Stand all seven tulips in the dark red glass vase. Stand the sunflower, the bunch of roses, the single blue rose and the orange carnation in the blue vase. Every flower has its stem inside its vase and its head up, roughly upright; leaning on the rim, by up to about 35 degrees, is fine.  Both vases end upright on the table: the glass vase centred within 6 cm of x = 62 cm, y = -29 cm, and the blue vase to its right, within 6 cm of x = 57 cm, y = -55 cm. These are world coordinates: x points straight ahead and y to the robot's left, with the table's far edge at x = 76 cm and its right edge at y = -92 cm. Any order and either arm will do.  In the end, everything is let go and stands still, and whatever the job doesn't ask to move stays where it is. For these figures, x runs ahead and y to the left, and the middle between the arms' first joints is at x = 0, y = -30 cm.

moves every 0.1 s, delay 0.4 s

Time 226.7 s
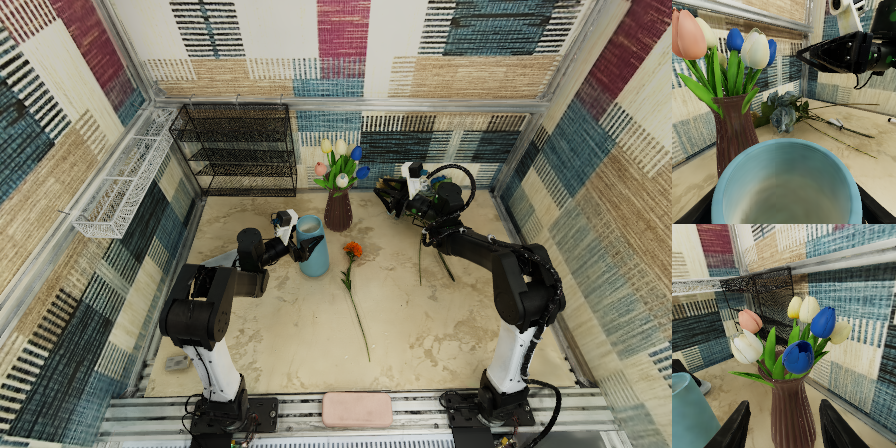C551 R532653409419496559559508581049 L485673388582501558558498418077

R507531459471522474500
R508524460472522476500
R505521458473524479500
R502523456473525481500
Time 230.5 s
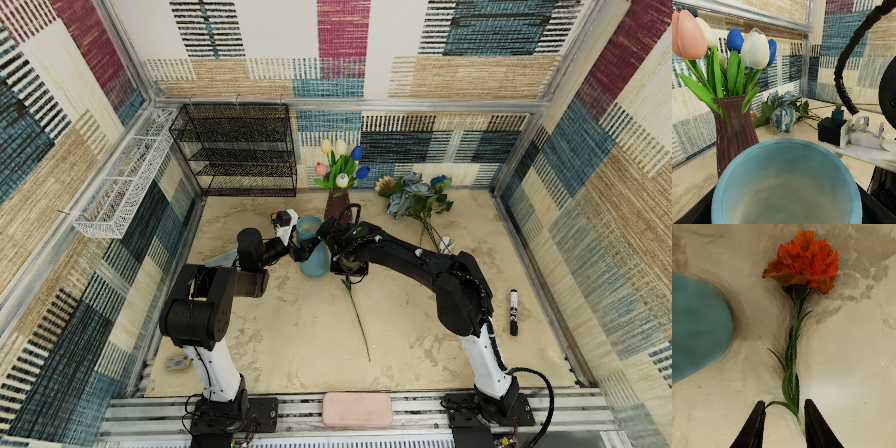C551 R510703372495594533600506496027 L485673388582501558558498418077

R502524498497497497500
R503519499498498498500
R502516499
R502512500499498499500 L501500498
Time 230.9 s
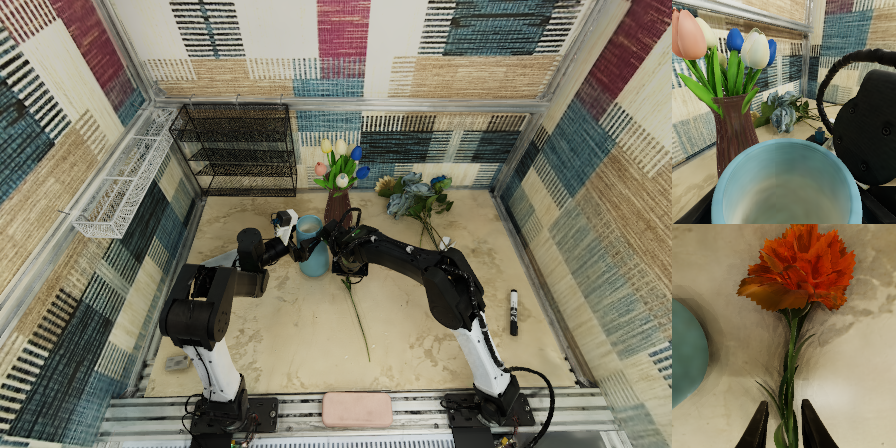C551 R511712375497595530600505496024 L485673388582501558558498419077

R502511500 L501500498
R502509500
R502508500
R502508501
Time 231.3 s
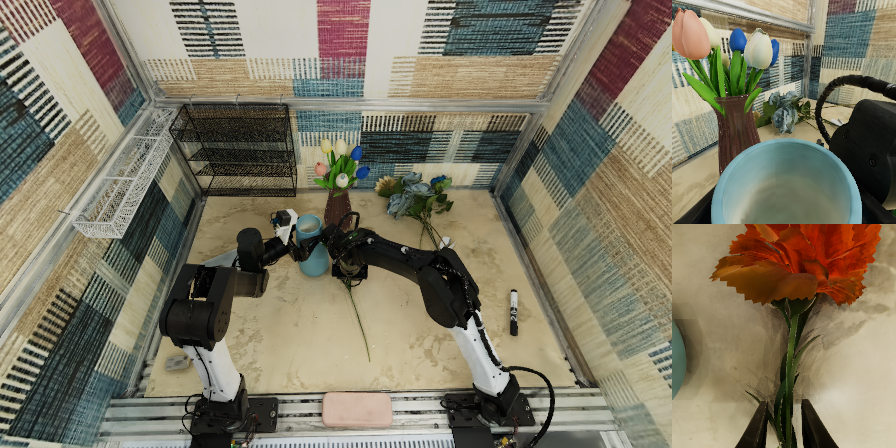C551 R511716374498596528600503496024 L484673389581501559559498419077

R502508501
R502507500
R501505500
R500502500
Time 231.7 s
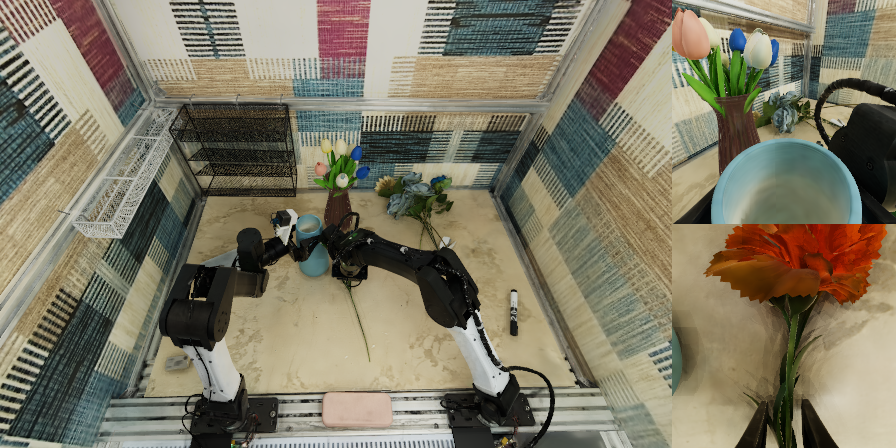C551 R511717374498596528600503496024 L484673389581501559559498419077

R500502500
R500502500
R500502500
R500502500500501500477
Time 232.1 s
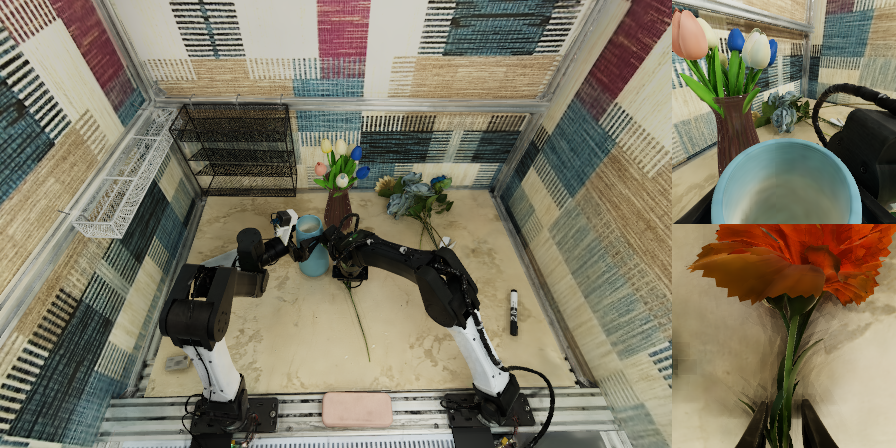C551 R511718374499596527600502498024 L485673389581501558558499419077

R500502500500501500477
R500502499500500500491
R500502499
R500502499
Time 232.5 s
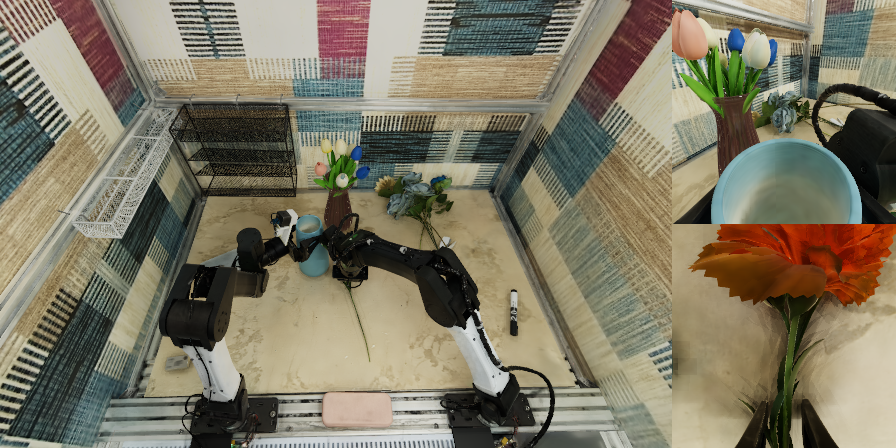C551 R511718374499596527600502498017 L485673389581501558558499419077

R500502499
R500502499
R500502499
R500502499
R500502499
R500502499
R500502499
R500502499
R500502499
R500502499
R500502499
R500502499
R500502499
R500502499
R500497500500500501500
R499491500501500502500
R497478502504500504500
R496465504506500506500
R494453505508500507500
R493440508510501509500
R493439508510500509500
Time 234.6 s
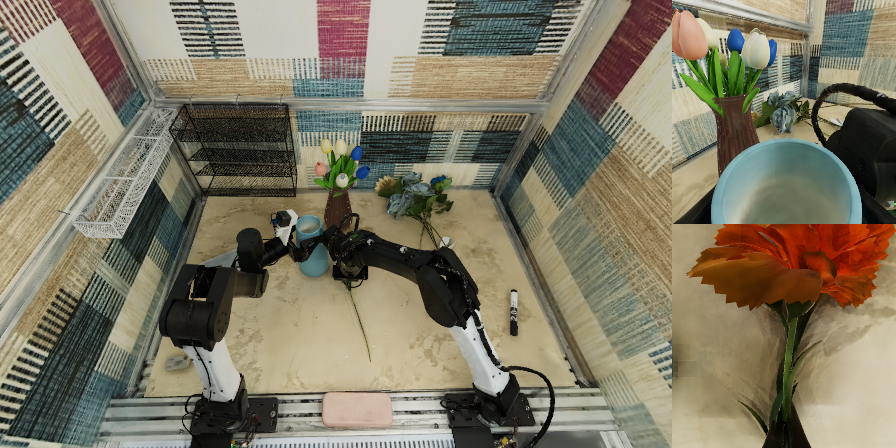C551 R511718374498596528600502498002 L484673388582501558558499418077

R494444507509501508500
R496457504507500505500
R497467503505500504500
R498470503505500503500
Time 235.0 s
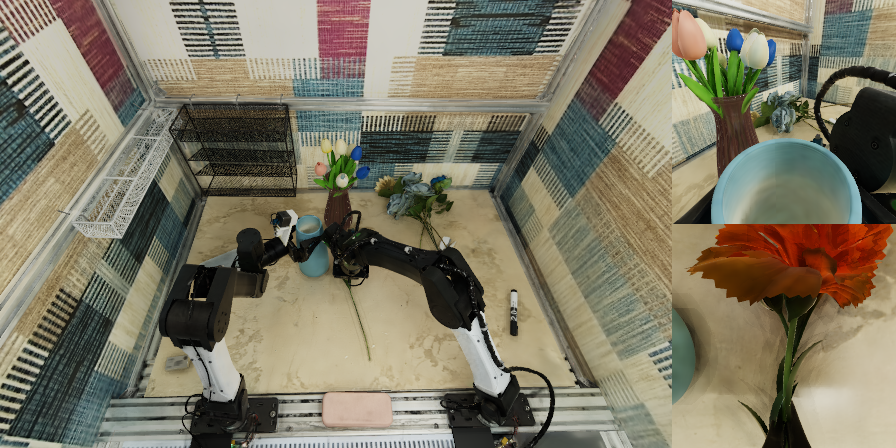C551 R511713375494595531600506498002 L485673388582501558558499418077

R498470503505501503500
R497470502505500503500
R498470503505500503500
R499472503504501503500
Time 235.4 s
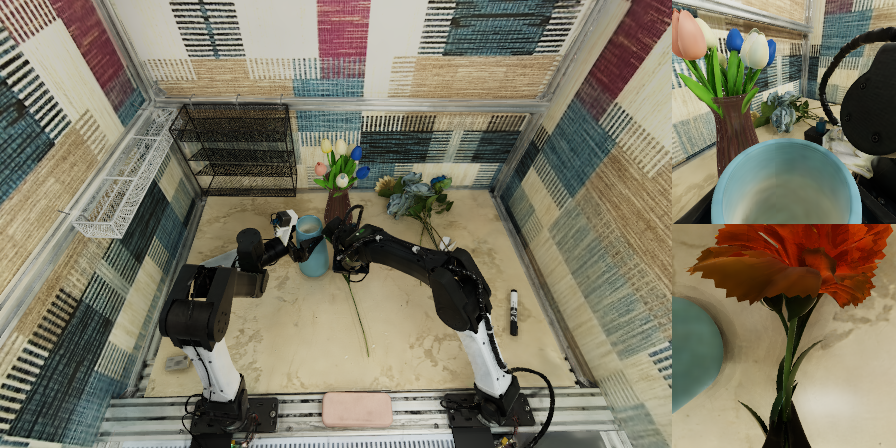C551 R510708376492594534600510498002 L485673388582501558558499418077

R500479503503501502500
R500490502
hold
R502505498
R502505499
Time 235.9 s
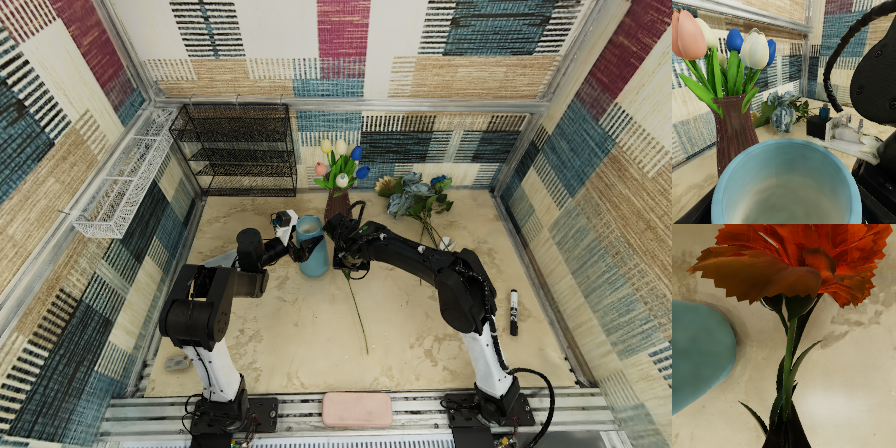C551 R509702377488592537599513498002 L485673388582501558558499418077

R501504500
R500504500
R500504500
R500504500
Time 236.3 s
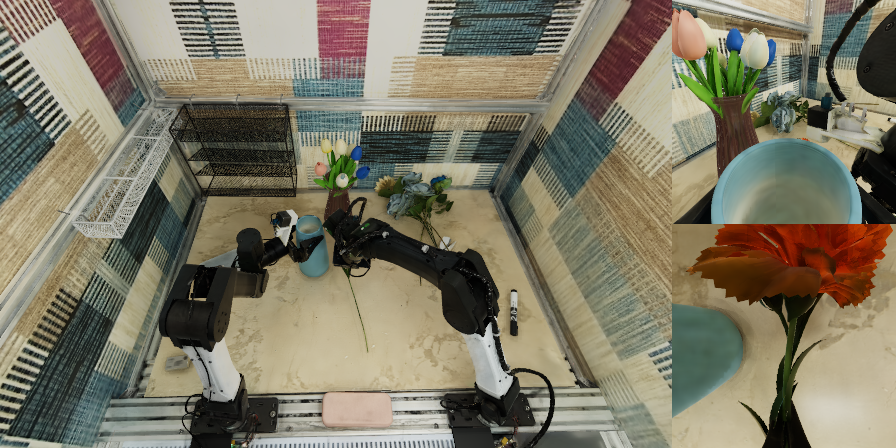C551 R510700377488592538599513498002 L485673388582501558558499418077

R500504500
R499504500
R500504500
R500500499502500499500
R500496498503500499500
R501486495508500499500
R500477492511500499500
R500461486518500501500
R498444486524500503500
R501432482530500505500
R502425480535500507500
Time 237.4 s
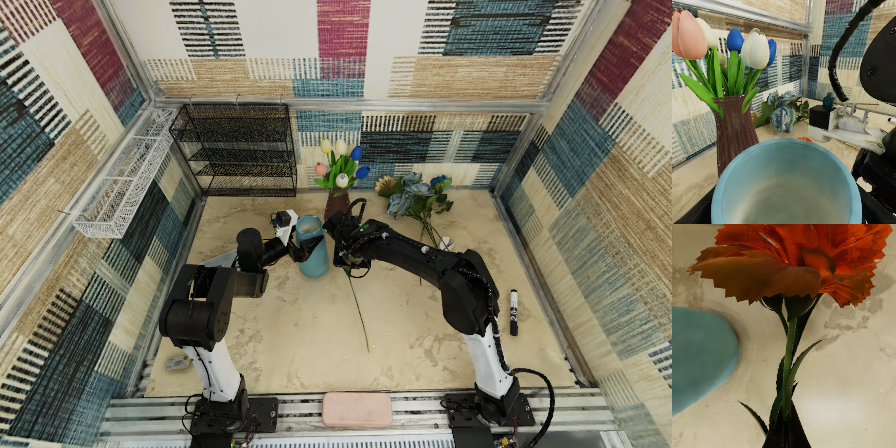C551 R511700376491591540599510498002 L484673388582501558558499418077

R505424474538500508500
R507423469540500510500
R508420471540500511500
R510418473539499512500
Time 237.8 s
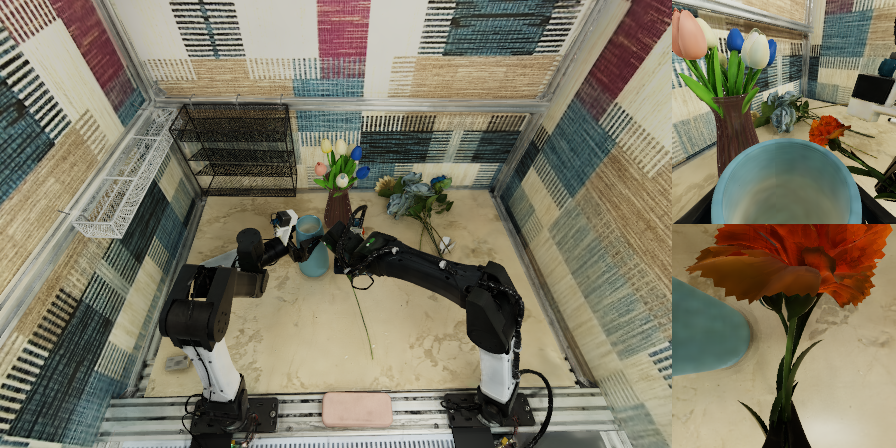C551 R511687368490582557599510503002 L484673388582501558558499418077

R511414483536498513500
R512414489532497512500
R512411502527495512500
R511411509523493510500
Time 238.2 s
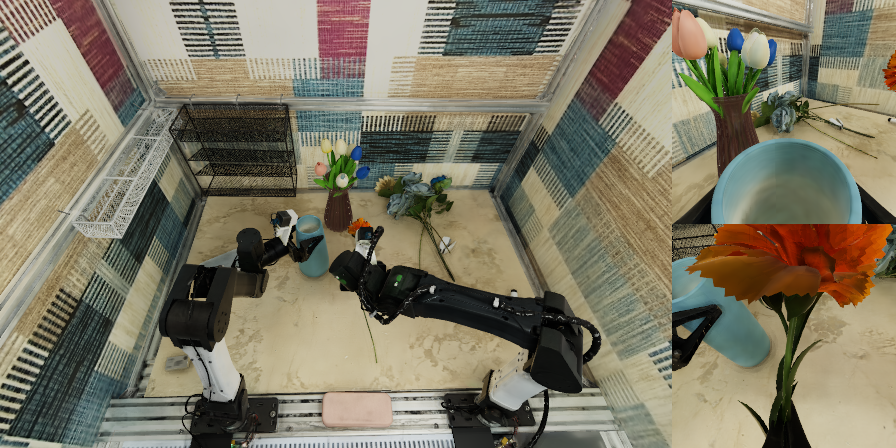C551 R513667355481556581598515512002 L484673388582501558558498418077

R510411520519491509500
R508408528516488508500
R501404531515484509500
R495405529515481509500
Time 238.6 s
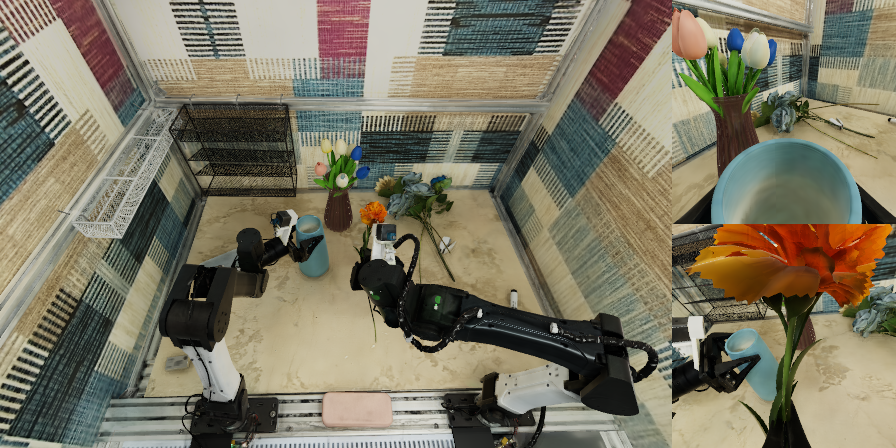C551 R517643351472528592595522522002 L484673388582501558558498418077

R482416527514476508500
R470429529512474505500
R457445528511471504500
R450454525511470503500
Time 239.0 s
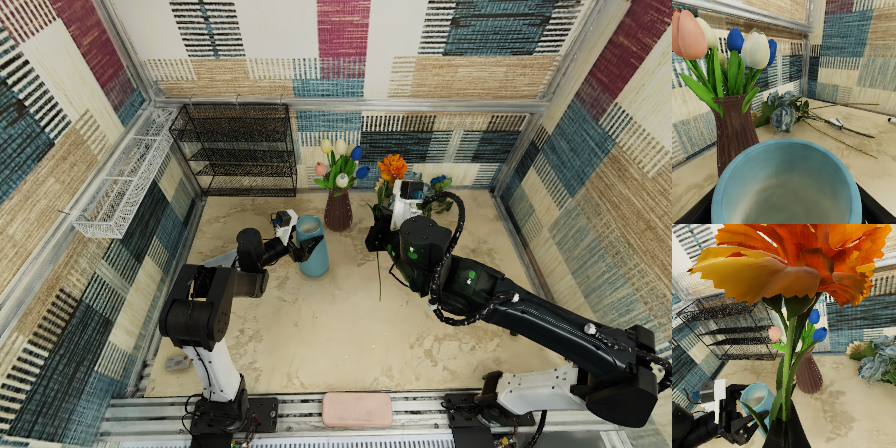C551 R523616362466511593591528530002 L484673388582501558558498418077

R445467520510470504500
R443474516511471505500
R445483512510474505500
R448487510511476507500
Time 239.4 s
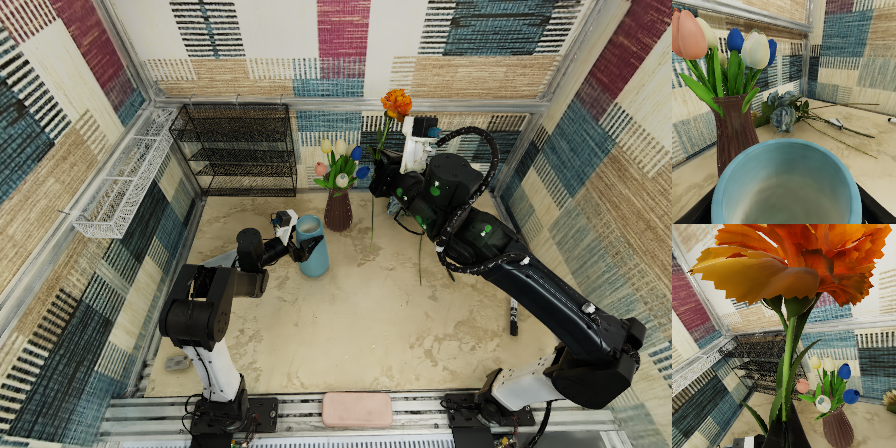C551 R518593375451496587582532548002 L484673388582501558558498418077

R456489506510481508500
R463490503510484509500
R471488500510487509500
R476485499510489509500
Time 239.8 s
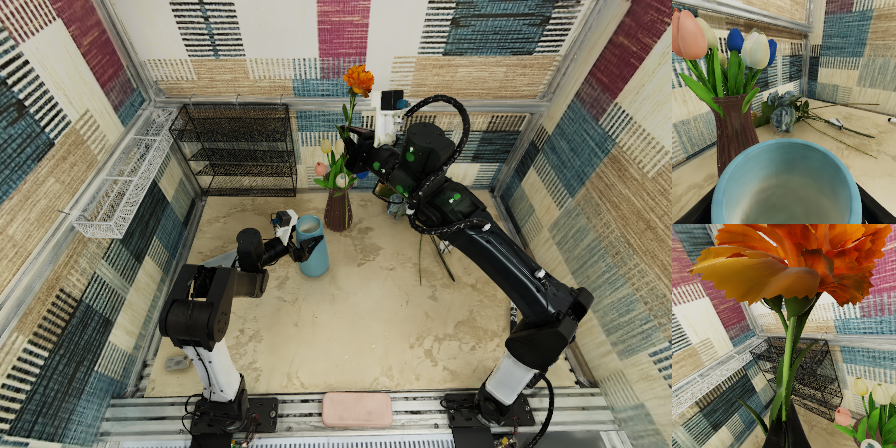C551 R502590384433490573568531567002 L484673388582501558558498418077

R482482497509491508500
R487481496508492508500
R492482494507494507500
R495483493506495506500
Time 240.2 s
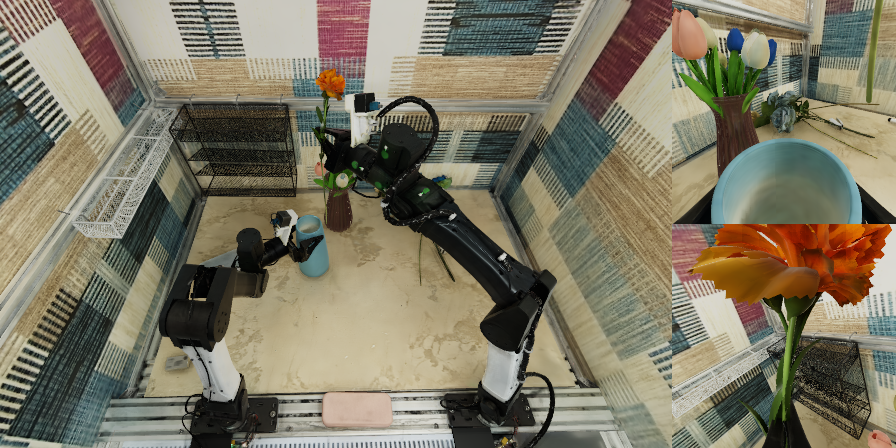C551 R490594389424486564558531575002 L484673388582501558558498418077

R497484493506496505500
R497486495505496504500
R497487495505496504500
R497488495505496503500
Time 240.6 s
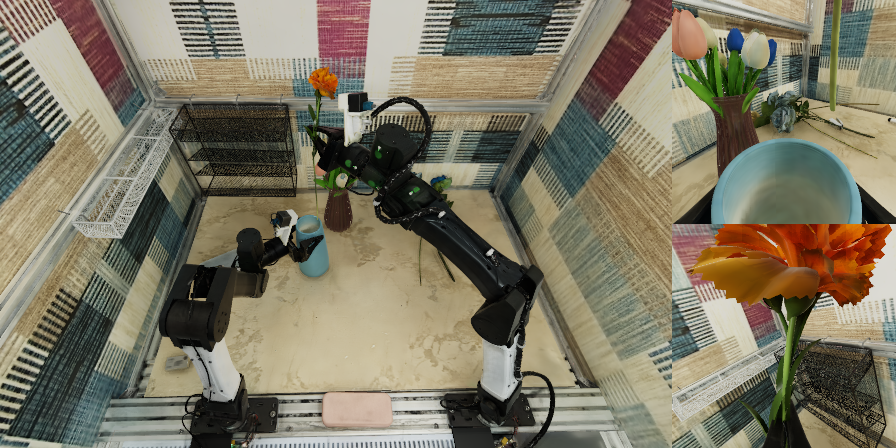C551 R487593390423482561554531578002 L484673388582501558558498418077

R498491496504497503500
R498494497503498502500
R499496498
hold
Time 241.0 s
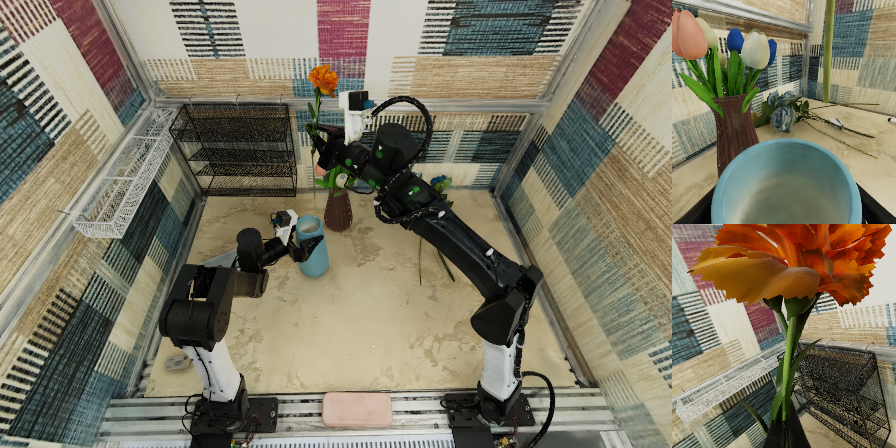C551 R487591389422479559552530580002 L484673388582501558558498418077

R500502501
R500502501
hold
hold
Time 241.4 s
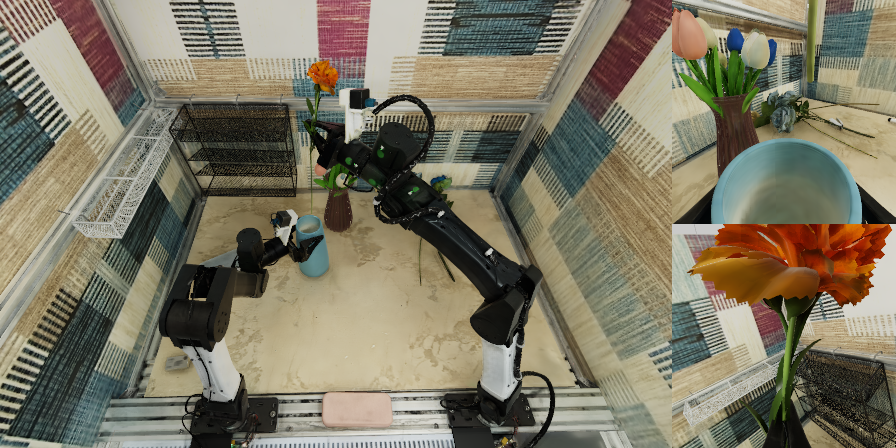C551 R486589388421475556550529582002 L484673388582501558558498418077

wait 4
R500504501
R499507502
R497514503
R496520504
R494531504498500500500
R496534503
R498536501
R501532498502501503500
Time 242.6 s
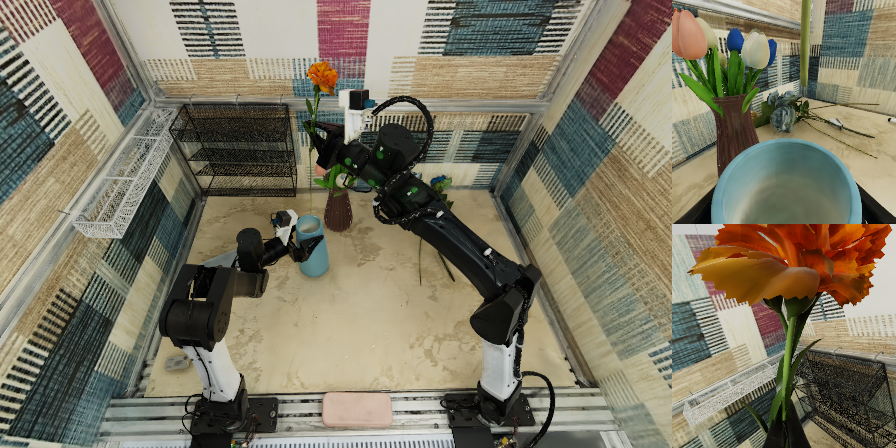C551 R486591388421475556549529582002 L484673388582501558558498418077

R504528495503501503500
R505524493504501504500
R505523493504501503500
R505523493504502503500
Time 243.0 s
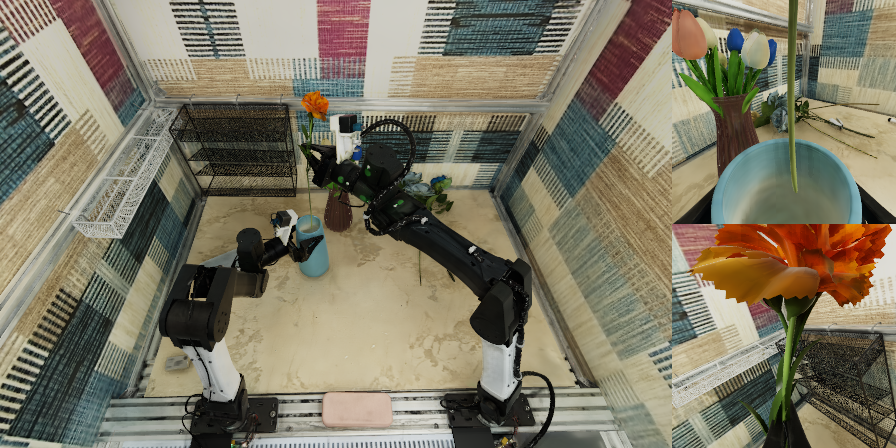C551 R482609392420482557551531581002 L485673388582501558558498418077

R505523494504502502500
R503527494503502501500
R502528495503501501500
R502530495503501501500
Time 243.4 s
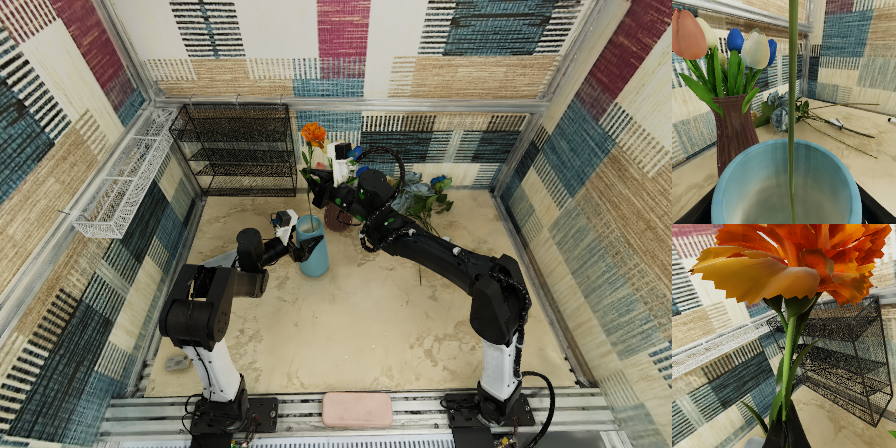C551 R481626393420486558552532580002 L485673388582501558558498418077

R501532496503501501500
R501535497
R501531497
R502525497503501500500
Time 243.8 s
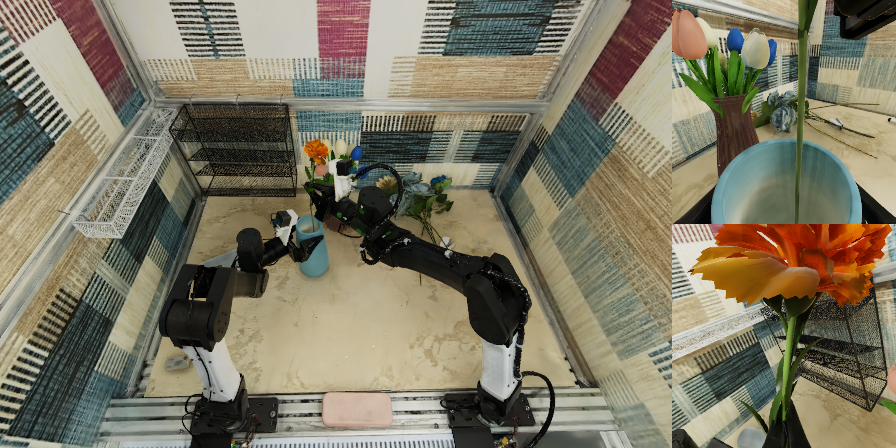C551 R482636392420486559553532579002 L485673388582501558558498418077

R502515497503501501500
R502510497503501501500
R502506497503501500500
R502506497
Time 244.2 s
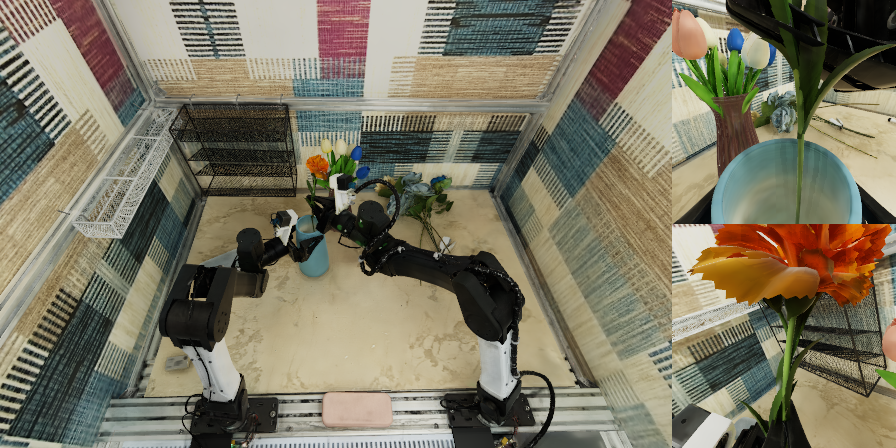C551 R483647391420487559553532579002 L485673388582501558558498418077

R501507498
R501508498
R501508498
R501509498
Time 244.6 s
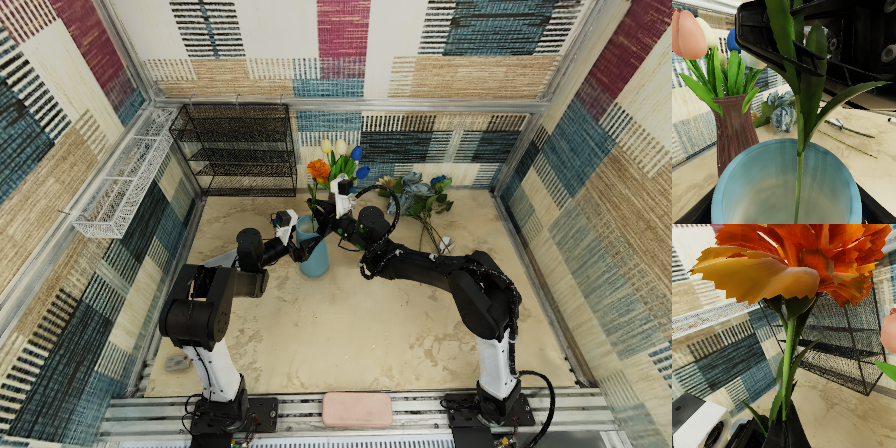C551 R483649391420484559552531579002 L485673388582501558558498418077

R500508498
R500504499
hold
hold
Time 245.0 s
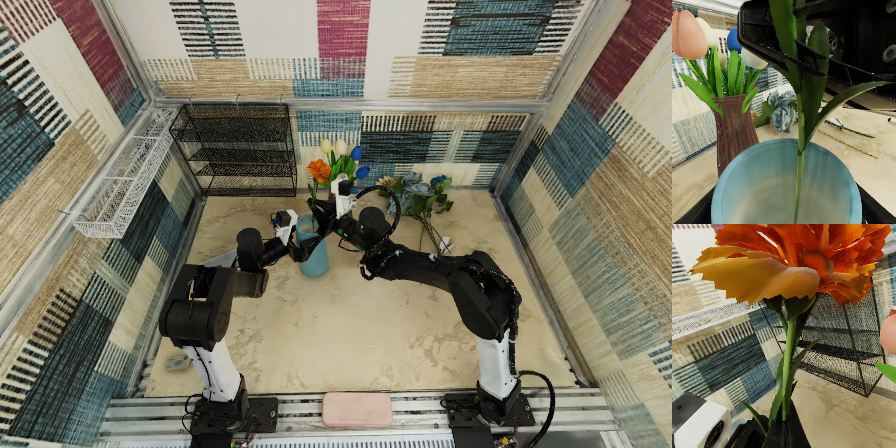C551 R483649391421484559553531579002 L485673388582501558558498418077

hold
hold
hold
R500501500500500500524
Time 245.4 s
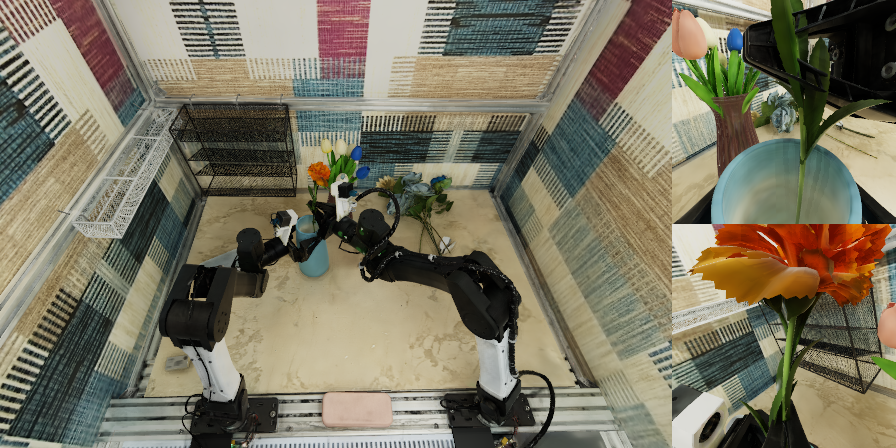C551 R483651391421485559553530579002 L485673388582501558558498418077

R500500500500500500524
R500500500500500500517
hold
hold
hold
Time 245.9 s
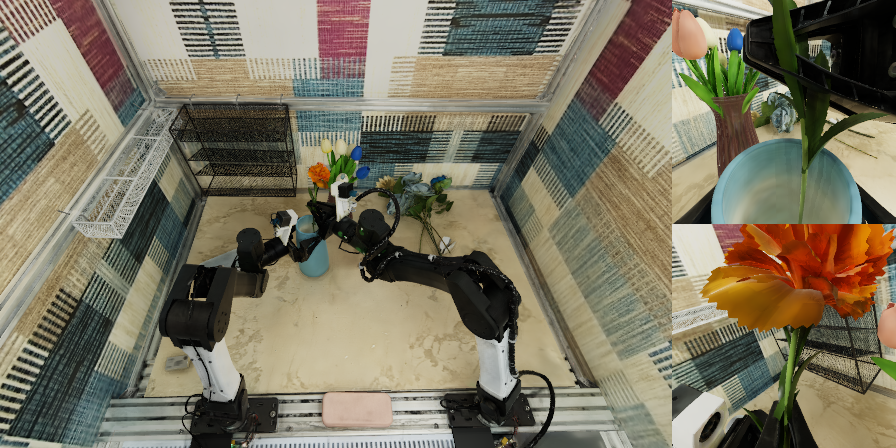C551 R483651391421484559553529579015 L485673388582501558558498418077

R503500498
R507499495
R515496490
R522487486
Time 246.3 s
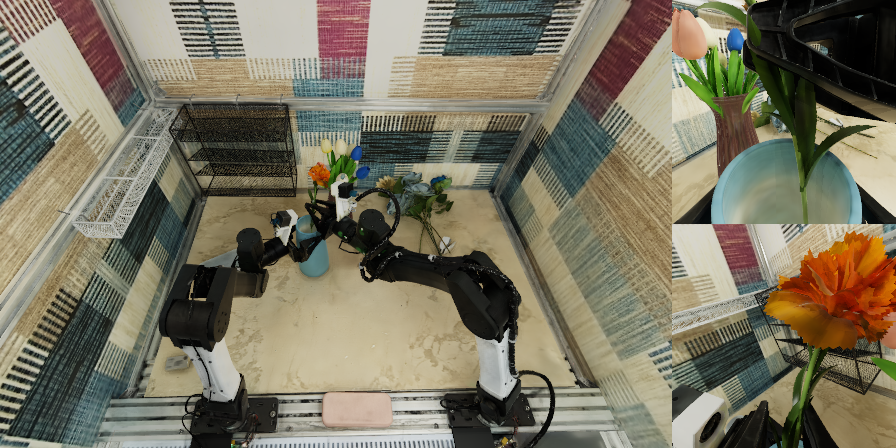C551 R483651391421484559553529579024 L485673388582501558558498418077

R533473482502500502500
R541460479504500504500
R551460484502501501500
R557468489499502497500
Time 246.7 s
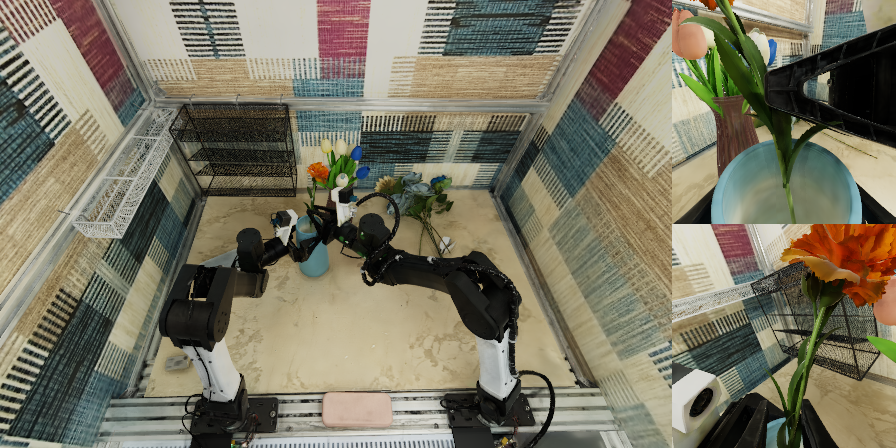C551 R485657389420490560554531578024 L485673388582501558558498418077

R560481498493503491506
R560494504488503485506
R560508513482504479508
R561519519477505474505
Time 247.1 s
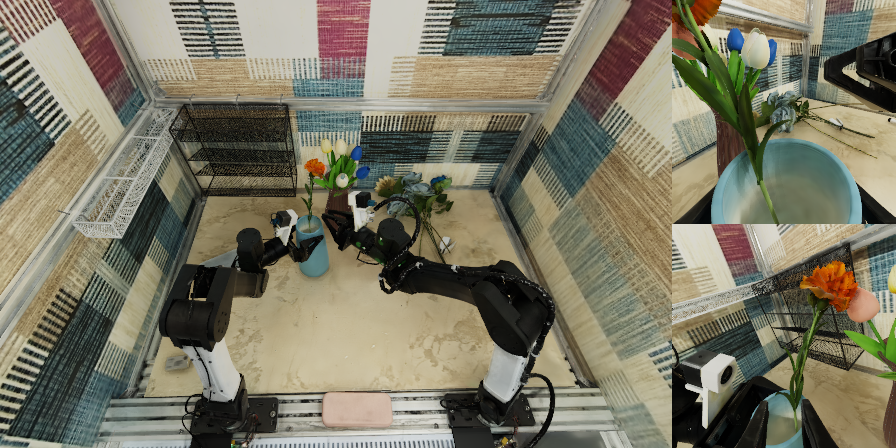C551 R497652384421490561556530577024 L484673388582501558558498418077

R561522524475505471506
R563522524474505471500
R565527522474505470505
R566539521472506470500
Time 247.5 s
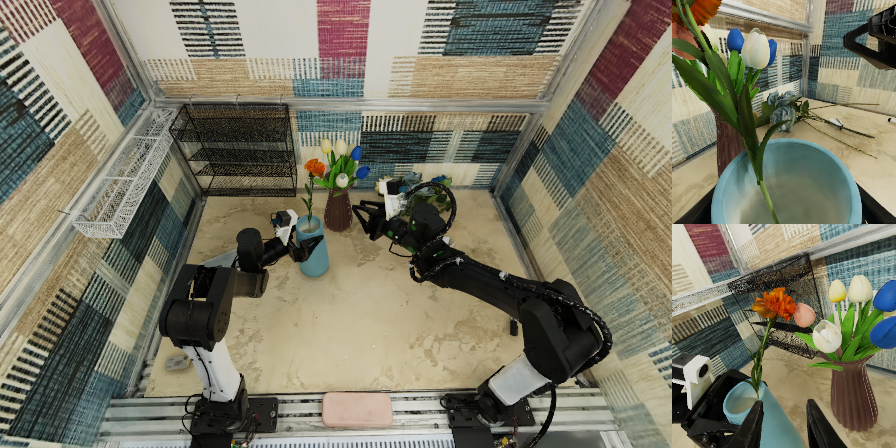C551 R517648388426505567566529570032 L484673388582501558558498418077

R567551519470506470500
R569552518471507470500
R565549516474507472500
R560545514476506474500
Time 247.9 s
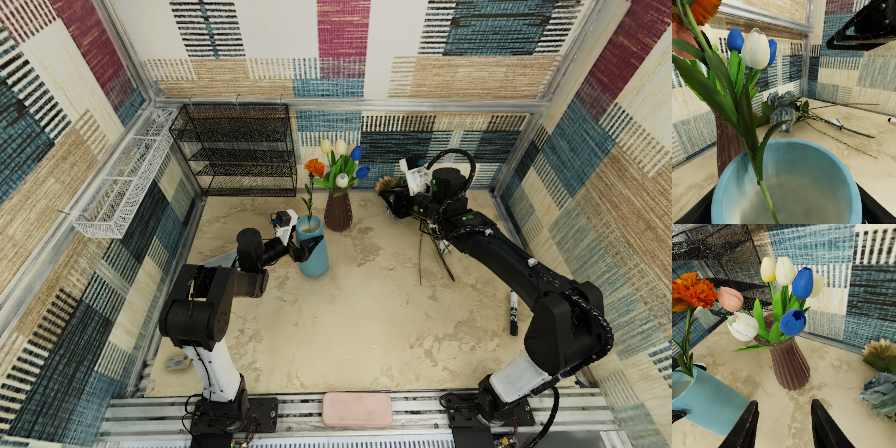C551 R537649401439535571579521557038 L484673388582501558558498418077

R549543510478505478500
R542539508480504482500
R531534502483503486500
R523528499486502490500
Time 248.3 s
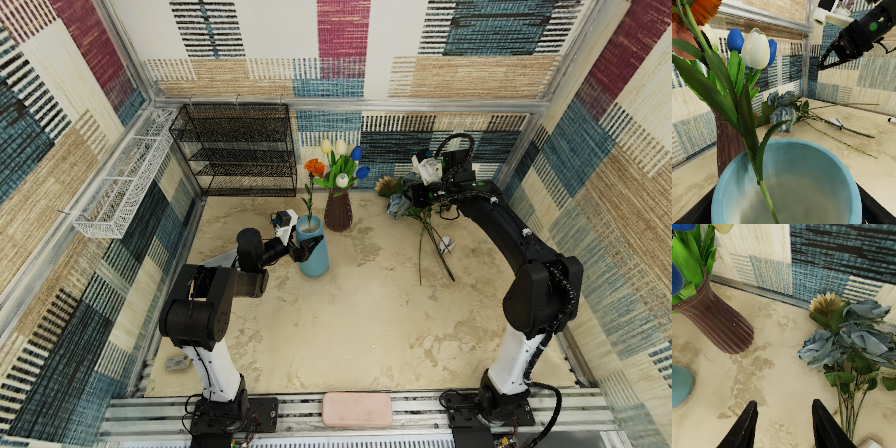C551 R556663413460566564589510545039 L484673388582501558558498418077

R514519496489501493500
R510511496492501496500
R508503495495501498500
R506499494496501499500
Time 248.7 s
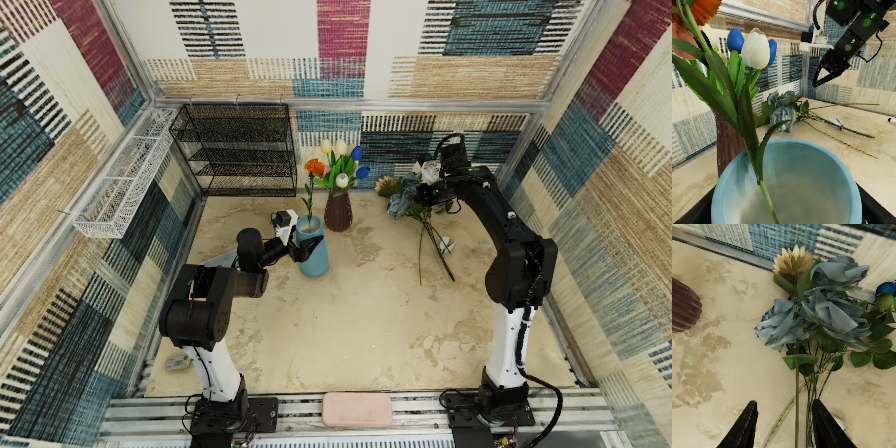C551 R567676419476581553592501540039 L484673388582501558558498418077

R506496494
R505496495
R505496496
R505496496
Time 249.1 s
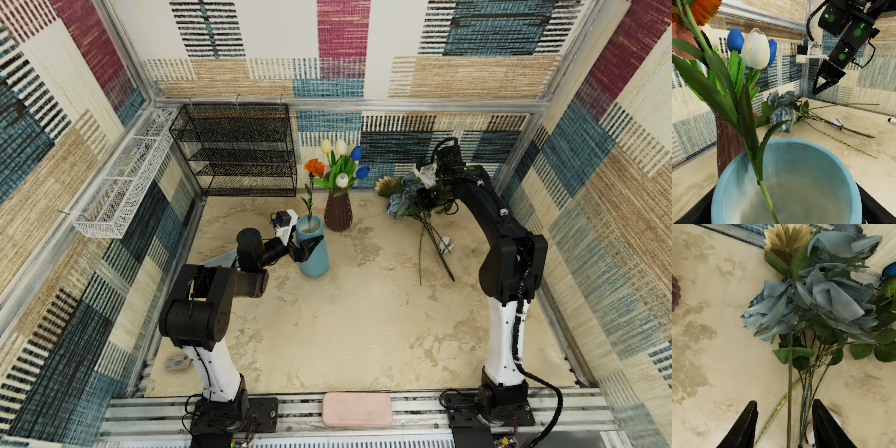C551 R568681420480585548592500540039 L484673388582501558558498418077

R504496497
R504499497
R502501498
R500502499
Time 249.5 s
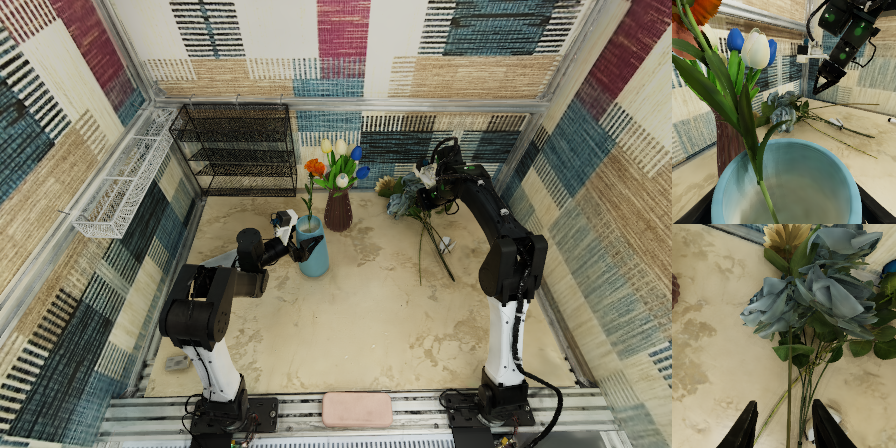C551 R569681419480586547592499540039 L484673388582501558558498418077

hold
hold
R498499500
R499498501
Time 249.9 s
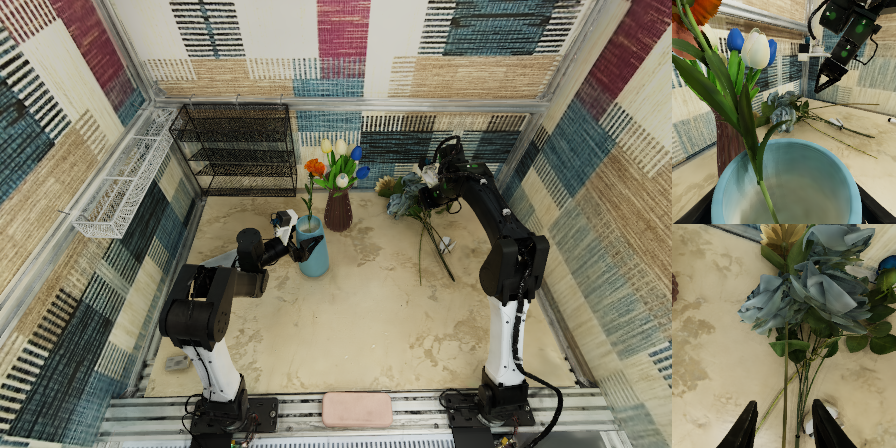C551 R570680418481587546592500539039 L484673388582501558558498418077

R498498501
R499498501
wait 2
R498501503
R497503507
R495509514501500500494
R494515519501501500494
R492522523500501499490
R492524527500502499494
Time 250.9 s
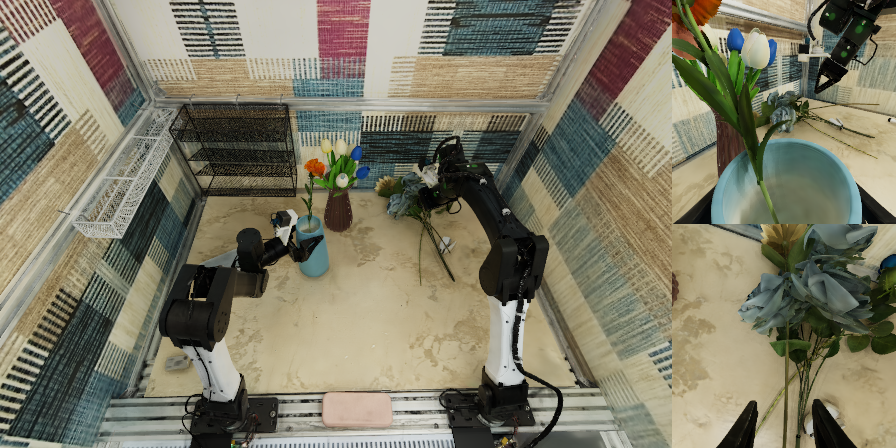C551 R570680419480587546592500539039 L484673388582501558558498418077

R492526524499502499494
R493529516497502498500
R496531505495502498500
R498530499494502498500
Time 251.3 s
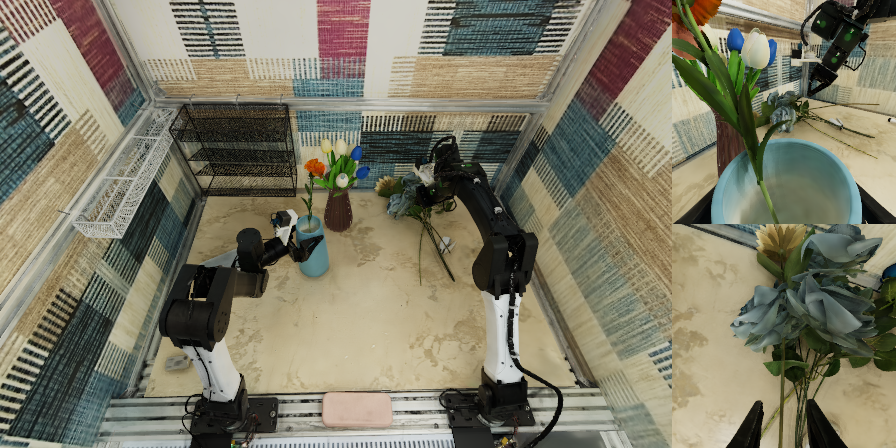C551 R569685426480586547592500539030 L484673388582501558558498418077

R500526496494503498500
R500524496494503498500
R500522496495502498500
R499518497496502498500
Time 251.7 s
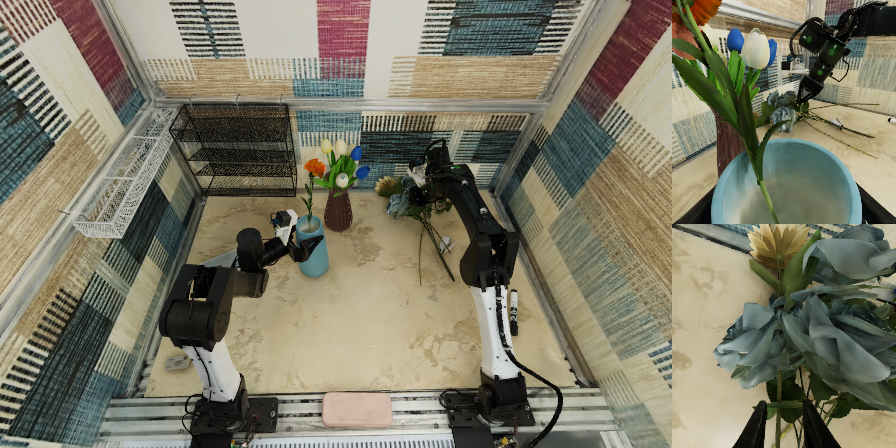C551 R567693432480587546592500540026 L484673388582501558558498418077

R499511497497502498500
R499509497497502498500
R499508497497502498500
R499507497498502499500
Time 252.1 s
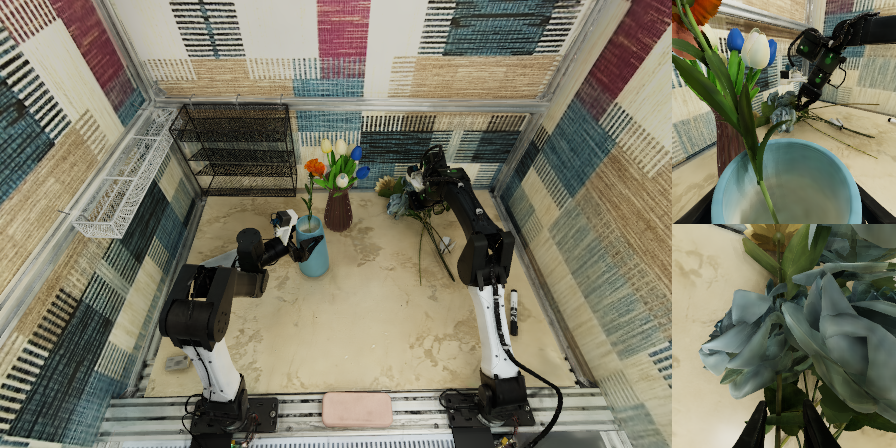C551 R567699432481589543592501539026 L484673388582501558558498418077

R499505496
R499505497
R499502498
hold
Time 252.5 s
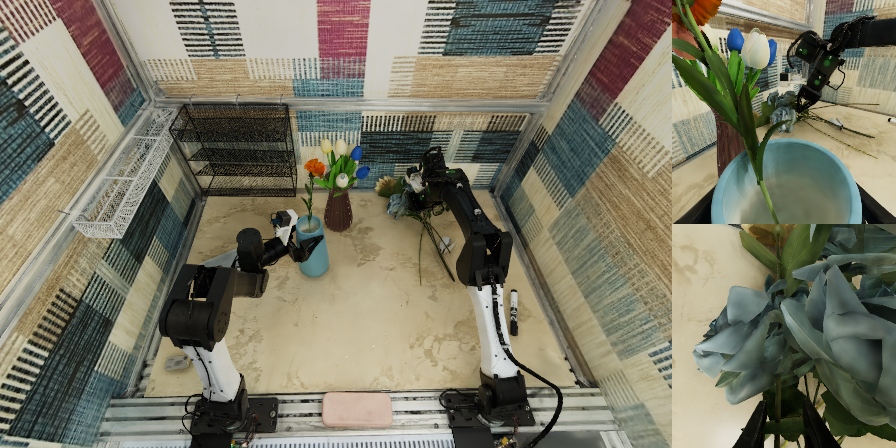C551 R567700432482589542592501539026 L484673388582501558558498418077

hold
hold
R501498500
R501496501
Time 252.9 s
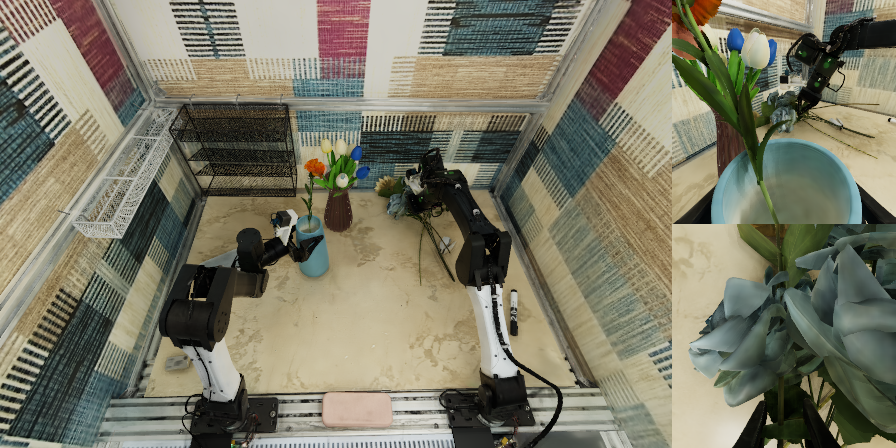C551 R567702431483590540593501538026 L485673388582501558558498418077

R500495501501500500475
R500492502502500500475
R500492502502500500490
R500492502
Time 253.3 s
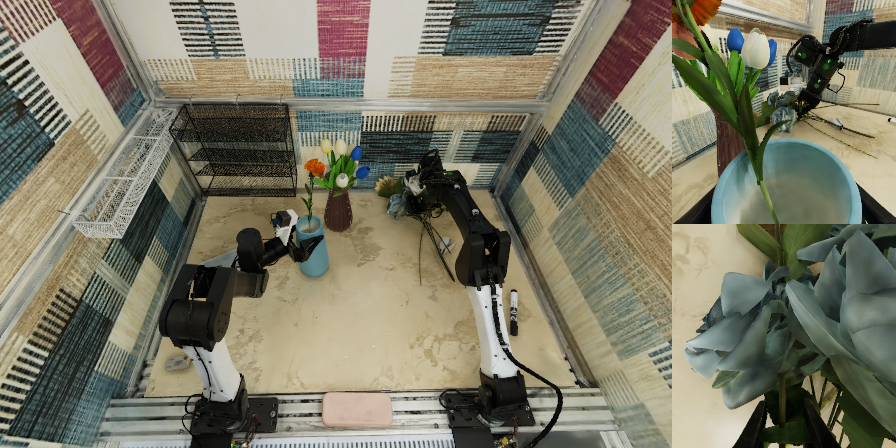C551 R567703430483590539593501537026 L485673388582501558558498418077

R500493502
R500493502
R500493502
R500493502
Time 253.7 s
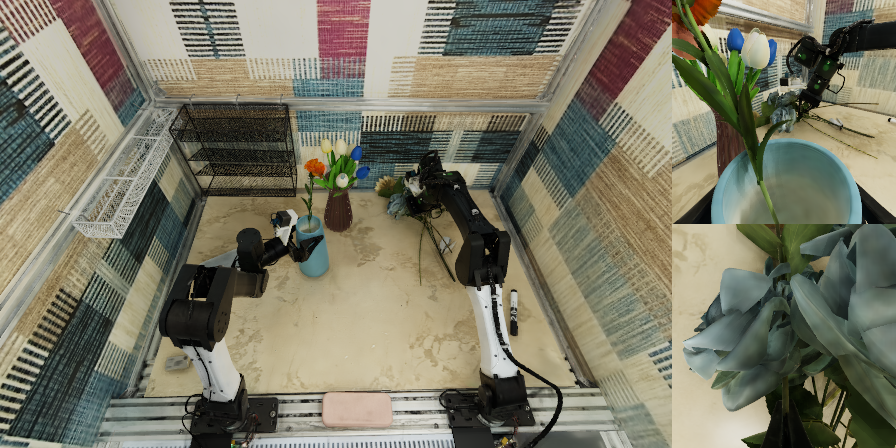C551 R567704430484591539593501537003 L485673388582501558558498418077

R500493502
R500493502
R500494502
R499495502
R499496501
R500498500
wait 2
R500503499
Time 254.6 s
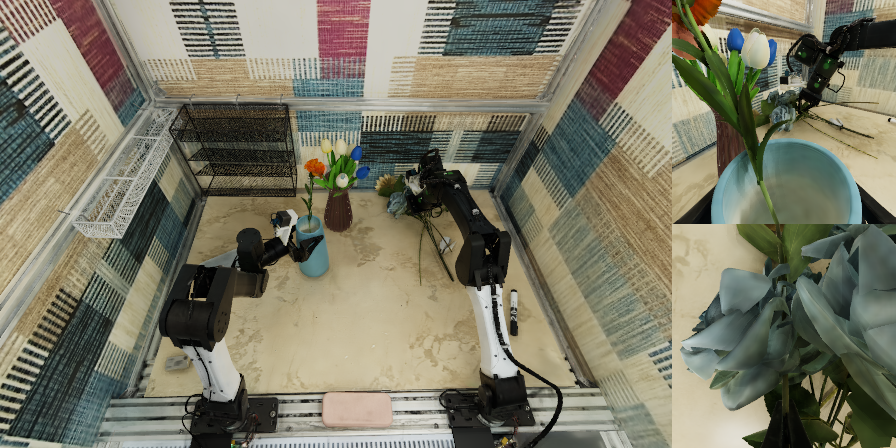C551 R567702431484590540593500537003 L485673388582501558558498418077

R500505499
R500506499
R500506499
R500503499
